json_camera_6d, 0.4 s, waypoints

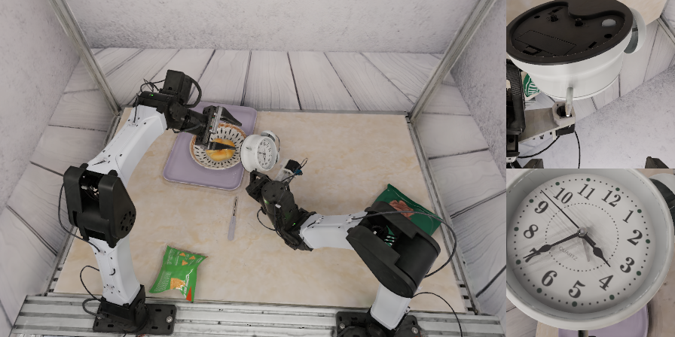R 5 19 866, -38 -58 72, 55 49 68, 6. L -52 -88 802, 85 23 48, 23 -97 6, 59. Camera 867, 0 -55 -83
{"right": {"position": [0.005, 0.019, 0.866], "rotation": [0.746, -0.653, -0.132, 0.549, 0.491, 0.676], "gripper": 0.006}, "left": {"position": [-0.052, -0.088, 0.802], "rotation": [-0.474, -0.064, 0.878, 0.234, -0.971, 0.056], "gripper": 0.059}}

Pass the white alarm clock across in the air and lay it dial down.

{"right": {"position": [0.008, -0.003, 0.843], "rotation": [0.795, -0.585, -0.160, 0.491, 0.465, 0.737], "gripper": 0.000}, "left": {"position": [-0.050, -0.093, 0.788], "rotation": [-0.454, -0.083, 0.887, 0.229, -0.973, 0.026], "gripper": 0.060}}
